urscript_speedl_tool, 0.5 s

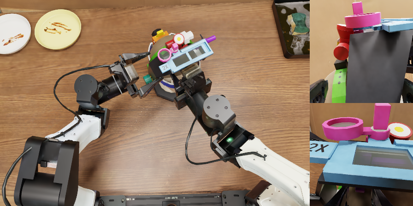R 39 638 312, -50 9 86, 86 -7 51, 24. L -25 644 327, 90 -10 43, 45 22 -87, 76. Camera 888, -3 94 33, 100 3 0

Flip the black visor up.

speedl(in_tool([-0.005, -0.008, 0.005, -0.02, 0.03, 0.08]), a=5) # right
rq_move(191) # right
speedl(in_tool([0.000, 0.000, 0.000, 0.00, 0.00, 0.00]), a=5) # left
rq_move(48) # left
